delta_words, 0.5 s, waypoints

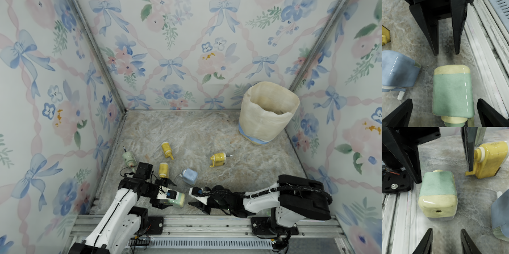R 3 819 222, -86 48 19, 22 0 97, 33. L -91 795 236, 71 70 4, -19 26 -95, 80. Camera 882, 0 78 63, 100 0 0

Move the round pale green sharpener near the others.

R right 74 up 44 away 129 tipnear 1 cw 24 tipright 2 close 3 L left 10 up 47 away 17 tipaway 15 ccw 9 tipright 4 open 1
